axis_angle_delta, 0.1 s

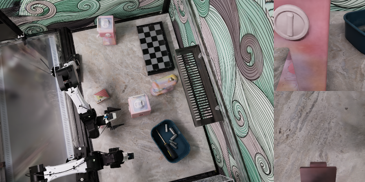R 265 -288 131, 54 -1 -84, 0 -100 2, 24. L 268 -65 108, 97 9 -21, 9 -100 -1, 85. Camera 343 -236 1417, 3 23 -97, 99 -13 0

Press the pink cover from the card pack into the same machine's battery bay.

right position: 1.1 -0.7 2.1; rotation: 0.10 -0.98 0.16 5.9; gripper: 0.0
left position: -0.1 0.0 0.0; rotation: 0.96 0.00 -0.29 0.7; gripper: 8.4
